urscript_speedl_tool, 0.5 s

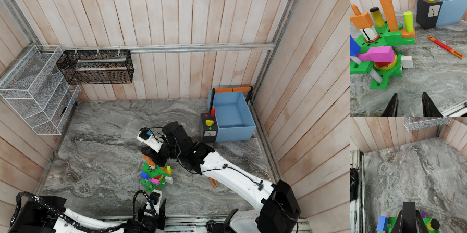R -127 650 359, -81 52 28, 34 2 94, 16. L -81 790 216, 28 42 86, 95 0 -31, 32. Camera 903, -2 78 63, 100 3 0

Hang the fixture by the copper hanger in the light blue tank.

speedl(in_tool([0.000, -0.002, 0.001, 0.00, -0.01, 0.00]), a=5) # right
rq_move(255) # right
speedl(in_tool([0.000, 0.000, 0.000, 0.00, 0.00, 0.00]), a=5) # left
rq_move(167) # left
